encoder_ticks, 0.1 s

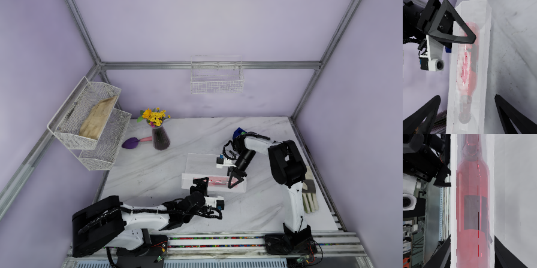R joints 22 127 90 -83 -44 -68, 245 -75 65, -60 51 -62, 72 0 -69, 51. L joints -65 76 20 23 -29 56, 209 38 95, 75 -47 -47, -53 0 -85, 93. Camera -128 65 882, 64 -1 -77, -1 -100 0
2298,3493,3071,1103,1542,1272,51,1307,2910,2277,2304,1718,2691,93

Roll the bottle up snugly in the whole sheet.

2298,3493,3071,1103,1542,1272,10,1308,2910,2277,2301,1719,2691,93
